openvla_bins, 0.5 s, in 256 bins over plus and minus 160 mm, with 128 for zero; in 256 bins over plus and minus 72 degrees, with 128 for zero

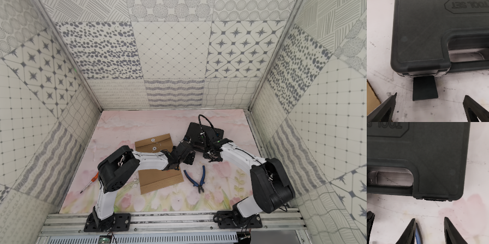R 161 189 876, 7 32 94, 97 21 -14, 39. L 17 184 926, 32 -3 95, 91 29 -29, 89. Camera 874, 0 -64 -77

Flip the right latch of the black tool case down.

138 150 152 119 129 126 114 132 111 155 128 128 125 255
